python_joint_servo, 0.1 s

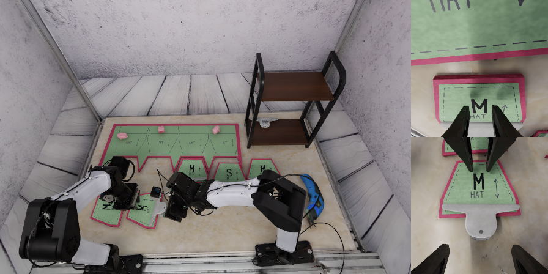R joints 62 103 59 -8 -11 -12, 188 106 66, 14 63 -77, 98 -22 -1, 73. L joints -7 85 46 -51 11 -86, 217 248 34, -4 -18 -98, 98 -19 0, 25. Camera -135 -36 892, 62 -2 -79, -7 -100 -3
right.servo_j([1.085, 1.797, 1.034, -0.136, -0.184, -0.214])
right.gripper.move(0.073)
left.servo_j([-0.124, 1.490, 0.799, -0.899, 0.195, -1.497])
left.gripper.move(0.025)

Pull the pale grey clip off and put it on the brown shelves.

right.servo_j([1.103, 1.911, 1.091, -0.076, -0.179, -0.205])
left.servo_j([-0.115, 1.484, 0.793, -0.900, 0.195, -1.497])
left.gripper.move(0.003)
